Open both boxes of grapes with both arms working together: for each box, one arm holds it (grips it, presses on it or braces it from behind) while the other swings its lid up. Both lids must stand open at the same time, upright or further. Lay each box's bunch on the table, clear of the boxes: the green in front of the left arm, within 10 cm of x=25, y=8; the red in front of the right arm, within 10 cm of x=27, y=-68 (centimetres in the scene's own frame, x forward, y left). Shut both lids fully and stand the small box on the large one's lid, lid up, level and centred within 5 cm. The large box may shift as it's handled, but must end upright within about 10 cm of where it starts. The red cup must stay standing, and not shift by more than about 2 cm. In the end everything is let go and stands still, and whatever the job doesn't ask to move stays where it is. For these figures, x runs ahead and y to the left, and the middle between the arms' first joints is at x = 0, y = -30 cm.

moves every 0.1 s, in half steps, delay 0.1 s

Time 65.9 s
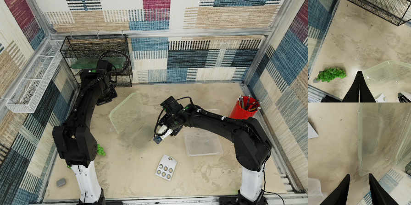C551 R509693366464590526430456556042 L441662387484593532589500545000

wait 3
R494512501 L502510501
R488524499 L503518502
R478546504500498500500 L507542505
R474562506 L511562505
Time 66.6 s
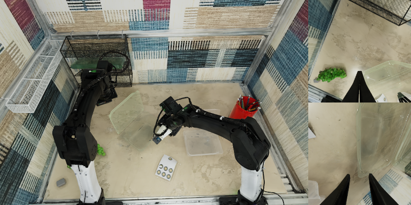C551 R507696367464589526429455555042 L440664387483594530589501545000

R477560511 L513552506
R483552510 L510526510507500500500
R493530507502502501495 L510504514511502498500
R497514505502502501495 L510500510508502499500
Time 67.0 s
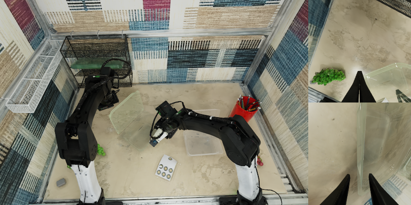C551 R504704368464590525428456554041 L440672387483595528589503546000

R500506503502502501492 L508498503506502499500
R504508498500502500492 L509498501506502499500
R505510496498502499492 L524498487506502499500
R508512496498502496492 L539496473507502500500
